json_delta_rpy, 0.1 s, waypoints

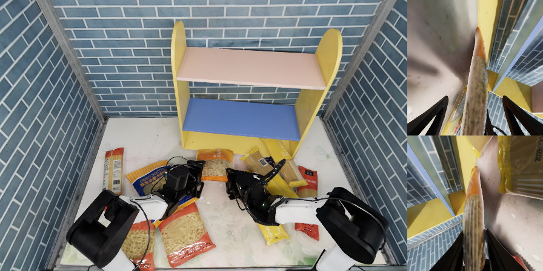R 347 -37 97, 83 35 -42, -47 6 -88, 32. L 356 64 90, 71 -54 -45, 48 -9 87, 91. Camera -114 59 882, 64 0 -77, -1 -100 -1

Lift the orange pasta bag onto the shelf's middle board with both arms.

{"right": {"position": {"x": 0.3, "y": 0.1, "z": 0.3}, "rotation": {"roll": -0.5, "pitch": 0.3, "yaw": 0.6}, "grip": 0.00}, "left": {"position": {"x": 4.6, "y": -13.0, "z": 5.6}, "rotation": {"roll": -2.3, "pitch": -0.6, "yaw": -0.9}, "grip": 0.96}}
